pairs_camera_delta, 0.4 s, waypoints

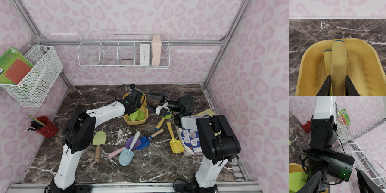R 19 24 684, -98 -18 1, 16 -93 -34, 61. L -77 28 906, -2 -15 99, 100 0 2, 21. Camera 803, 0 -64 -77

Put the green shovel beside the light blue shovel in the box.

R: position x=+0 y=+0 z=+0 rotation rx=+0.1 ry=+0.0 rz=+0.0 grip=+1 | L: position x=-1 y=+20 z=+23 rotation rx=+0.5 ry=+0.8 rz=-0.4 grip=-21
